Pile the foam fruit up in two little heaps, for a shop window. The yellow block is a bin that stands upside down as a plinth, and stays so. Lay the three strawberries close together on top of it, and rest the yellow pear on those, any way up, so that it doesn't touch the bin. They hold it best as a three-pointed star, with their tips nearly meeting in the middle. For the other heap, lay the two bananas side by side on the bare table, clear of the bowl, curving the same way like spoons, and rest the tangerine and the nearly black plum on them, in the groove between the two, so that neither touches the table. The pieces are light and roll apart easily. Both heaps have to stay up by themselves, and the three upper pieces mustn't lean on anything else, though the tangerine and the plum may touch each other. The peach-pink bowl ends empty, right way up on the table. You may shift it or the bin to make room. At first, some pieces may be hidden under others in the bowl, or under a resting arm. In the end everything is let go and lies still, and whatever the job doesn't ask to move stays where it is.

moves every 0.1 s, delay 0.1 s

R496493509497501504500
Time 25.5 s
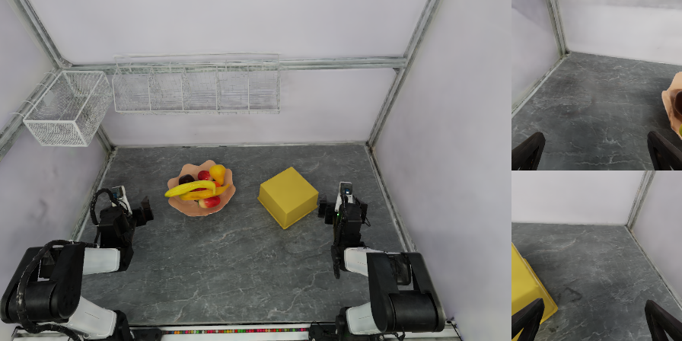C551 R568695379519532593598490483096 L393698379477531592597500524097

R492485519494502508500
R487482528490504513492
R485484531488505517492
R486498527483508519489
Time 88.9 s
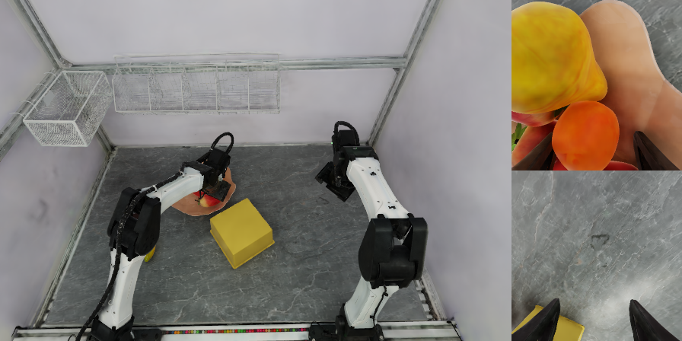C551 R559686382499595531574521437066 L459716403494589545591524466070

L497499508503498500495
L497499508503498500495
L497499507503498500492
L497499507503498500492
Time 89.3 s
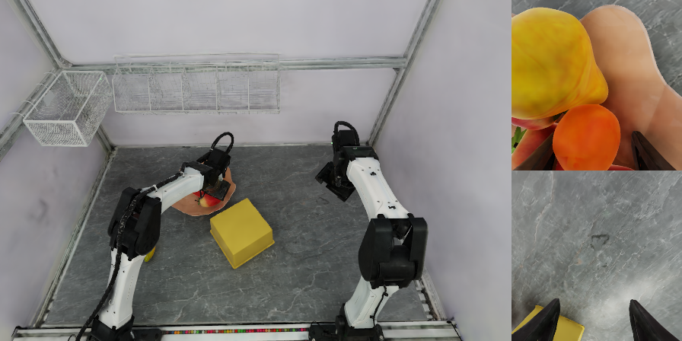C551 R559686382499595531574521437066 L459716403494589546591524467065

L498500506502498500492
L498500504501499500492
L499500503501499500492
L501499501501500500492
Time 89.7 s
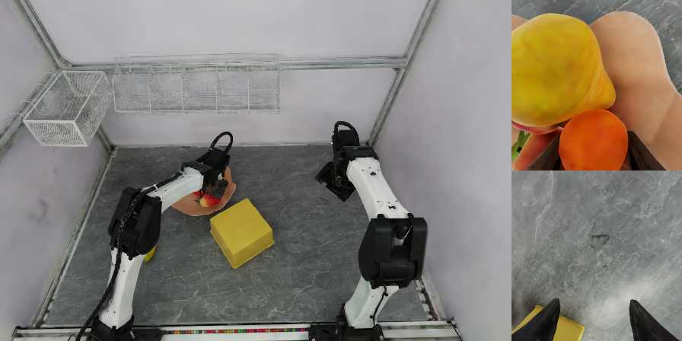C551 R559686382499595531574521437066 L458716405493588547592525468053

L501499501501500500492
L501499501500500500492
L501499500500500500492
L501499500500500500492
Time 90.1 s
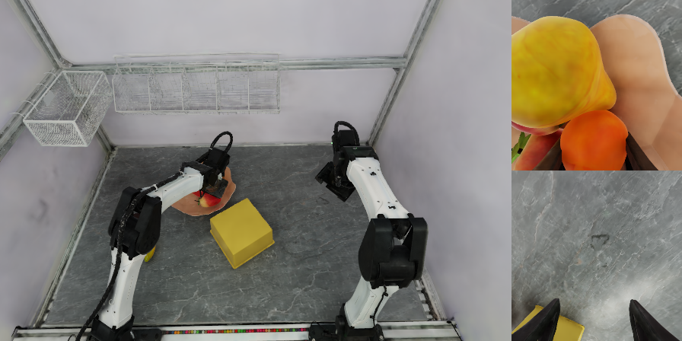C551 R559686382499595531574521437066 L458716405493588548592525469046

L500500499500500500495
L500500499500500500495
L500493498500500500506
L500486498
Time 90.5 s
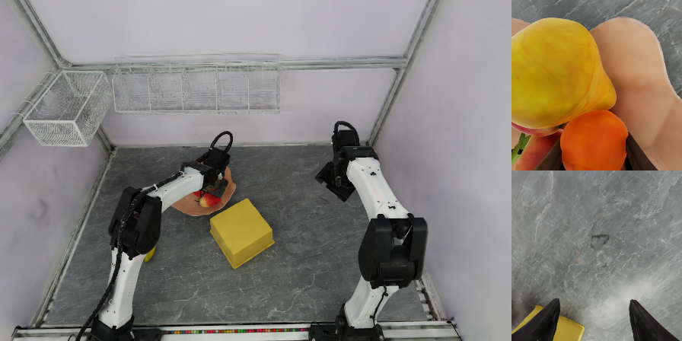C551 R559686382499595531574521437066 L458716405493587548592525469046

L500472497
L500459496
L499464495
L498473493
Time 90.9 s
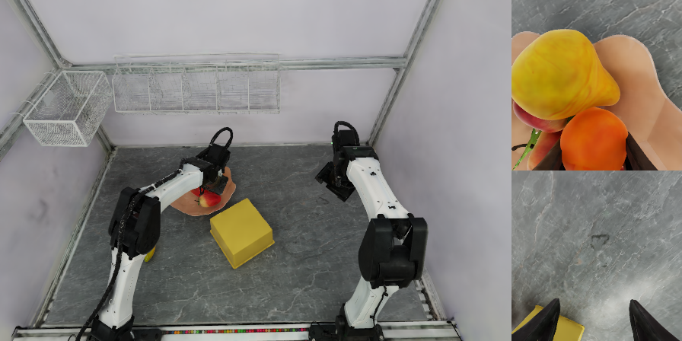C551 R559686382499595531574521437066 L459711406493587548592525469046

L497482492
L497483493
L498482495
L498481496
